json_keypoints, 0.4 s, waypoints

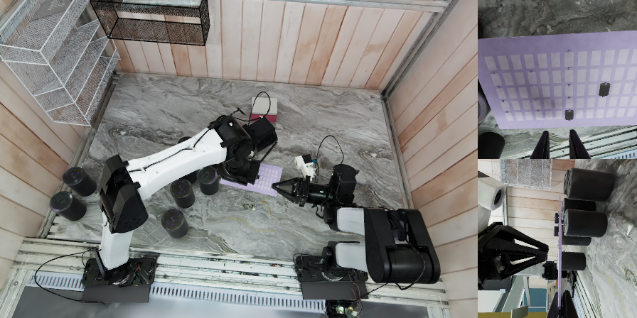R 210 -146 124, 25 96 -8, 7 -11 -99, 1. L 221 -44 147, 6 -9 -99, -33 -94 7, 18. Camera -120 -24 871, 49 -2 -87, -2 -100 1
{"right": {"points": [179.4, -261.7, 134.6, 209.0, -144.9, 134.7, 210.5, -147.1, 114.3]}, "left": {"points": [214.1, -32.8, 266.6, 215.0, -61.7, 148.6, 227.5, -26.3, 146.0]}}

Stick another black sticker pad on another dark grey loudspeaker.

{"right": {"points": [179.6, -261.7, 134.7, 209.1, -145.0, 134.5, 210.6, -147.1, 114.6]}, "left": {"points": [216.4, -42.4, 259.0, 219.8, -73.0, 141.4, 231.1, -35.8, 138.5]}}
